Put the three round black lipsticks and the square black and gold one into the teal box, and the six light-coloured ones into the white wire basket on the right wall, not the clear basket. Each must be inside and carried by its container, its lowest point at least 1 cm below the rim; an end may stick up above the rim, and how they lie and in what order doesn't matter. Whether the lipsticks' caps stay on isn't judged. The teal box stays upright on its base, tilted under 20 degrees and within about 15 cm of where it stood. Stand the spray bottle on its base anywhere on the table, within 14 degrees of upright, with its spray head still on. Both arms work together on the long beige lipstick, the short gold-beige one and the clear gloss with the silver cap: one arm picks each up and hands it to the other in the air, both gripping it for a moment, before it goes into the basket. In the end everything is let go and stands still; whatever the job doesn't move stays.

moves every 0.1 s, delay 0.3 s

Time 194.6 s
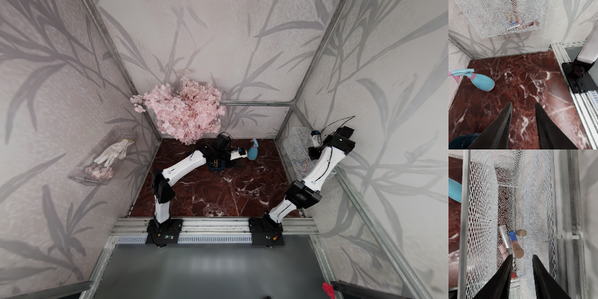C551 R632641358523584549597474500033 L532655352582557502496510401036

R485462496515494492500 L495507495499502502500
R487473499512495495500 L495506496
R491483500509496496500 L495505497
R493488501507497497500 L496502498
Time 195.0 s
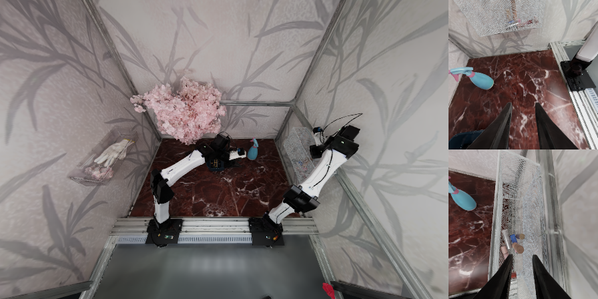C551 R627628357525573563594467501033 L531656352581558501494509401036

R494489500506497497500 L497498499
R495488500505498497500 L498497500
R495489500505498497500 L499497500
R495490500505498497500
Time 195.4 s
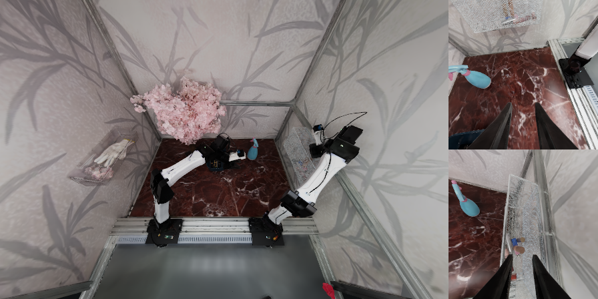C551 R624624356525568569593465501033 L530658351580560499493507401036

R495490500505498497500
R495491500505498497500
R497493501503499498500
R499496501
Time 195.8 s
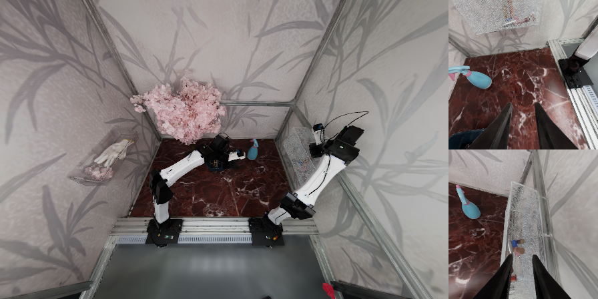C551 R623621356525565572593463501033 L530657350581559499493508401036

R501497502
R502497501
R502498501
R502497501
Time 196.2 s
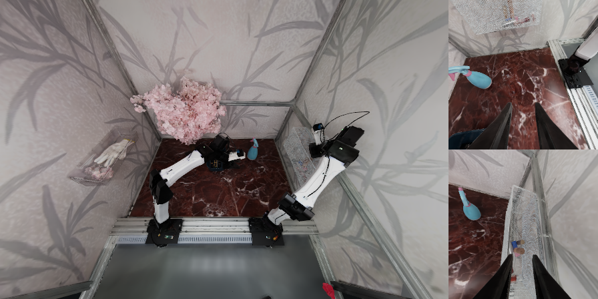C551 R622620355525563573592462501033 L530657350581559499493508401036

R501498502
R501498502
R501498501
hold
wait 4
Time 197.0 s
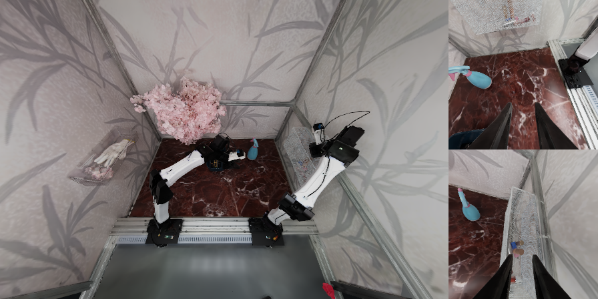C551 R622620356526562574592461501033 L530657350581559499493508401036

hold
hold
hold
hold
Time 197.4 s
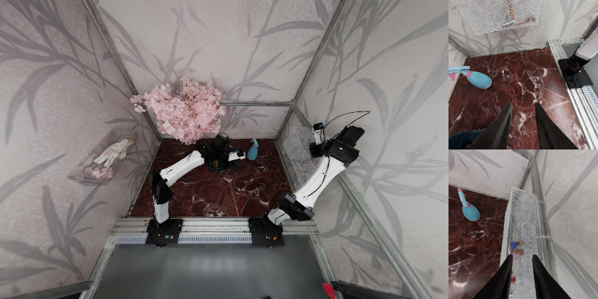C551 R622620356526562574592461501033 L530657350581559499493508401036

hold
hold
hold
hold
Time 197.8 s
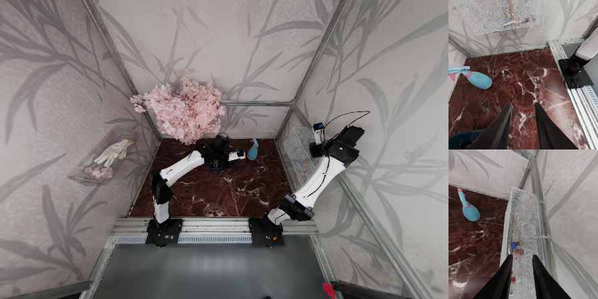C551 R622620356526562574592461501033 L530657351581559499493508401036

hold
hold
hold
hold
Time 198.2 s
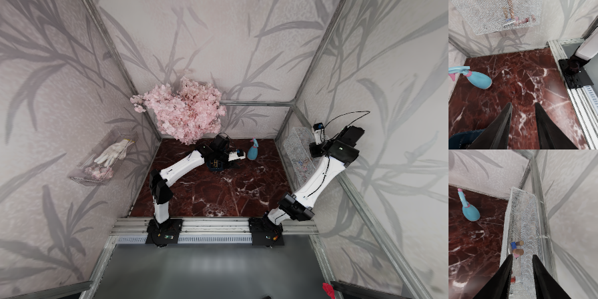C551 R622620356526562574592461501033 L530657351581559499493508401036

done
